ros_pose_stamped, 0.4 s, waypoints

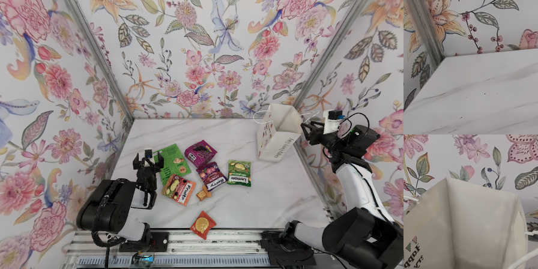R 394 -409 315, 96 23 -18, 24 -97 0, 45. L 360 334 132, 96 27 -7, 25 -94 -23, 94. Camera -61 59 799, 64 0 -77, 0 -100 0
right_pose: {position: {x: 0.3936, y: -0.4095, z: 0.3145}, orientation: {x: -0.763, y: -0.091, z: -0.635, w: 0.078}}
right_gripper: {position: 0.0451}
left_pose: {position: {x: 0.3598, y: 0.3335, z: 0.1318}, orientation: {x: -0.731, y: -0.017, z: -0.661, w: 0.171}}
left_gripper: {position: 0.0940}

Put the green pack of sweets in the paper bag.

right_pose: {position: {x: 0.3579, y: -0.4148, z: 0.3179}, orientation: {x: -0.767, y: -0.097, z: -0.629, w: 0.082}}
right_gripper: {position: 0.0462}
left_pose: {position: {x: 0.3598, y: 0.3335, z: 0.1319}, orientation: {x: -0.730, y: -0.017, z: -0.661, w: 0.171}}
